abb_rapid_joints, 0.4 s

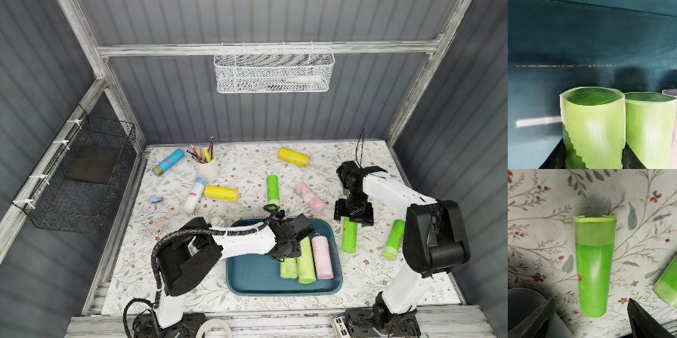R joints 9 100 70 -62 8 26, 292 -276 79, -4 -13 -99, -28 -95 13, 73. L joints -63 111 71 -32 -8 -61, 220 -52 38, 26 -21 -94, -1 -98 21, 40. Camera -123 50 893, 63 0 -78, -2 -100 -2
T_ROB_R: MoveAbsJ [9.4,100.1,69.5,-62.5,7.6,26.1], vmax, fine, tool0;
T_ROB_R: g_MoveTo 73.0;
T_ROB_L: MoveAbsJ [-62.6,111.2,70.9,-31.8,-8.0,-61.0], vmax, fine, tool0;
T_ROB_L: g_MoveTo 40.0;

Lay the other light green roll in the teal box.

T_ROB_R: g_MoveTo 71.9;
T_ROB_L: MoveAbsJ [-62.6,111.5,71.2,-31.8,-8.5,-61.0], vmax, fine, tool0;
T_ROB_L: g_MoveTo 27.9;
